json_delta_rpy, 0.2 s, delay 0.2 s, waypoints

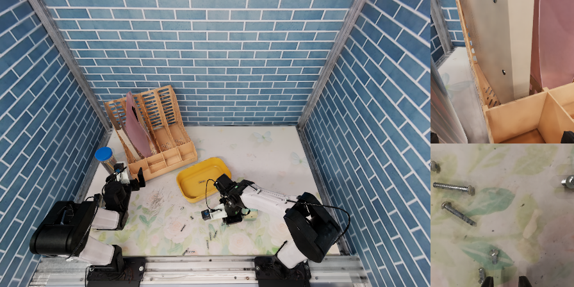R 178 -98 43, -5 23 -97, 97 26 2, 22. L 361 323 118, 97 12 -20, 12 -99 -3, 93. Camera -122 -51 901, 63 -1 -77, -1 -100 1

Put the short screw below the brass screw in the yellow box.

{"right": {"position": {"x": -7.9, "y": 0.0, "z": -6.5}, "rotation": {"roll": 0.3, "pitch": 1.1, "yaw": 0.5}, "grip": 0.24}}
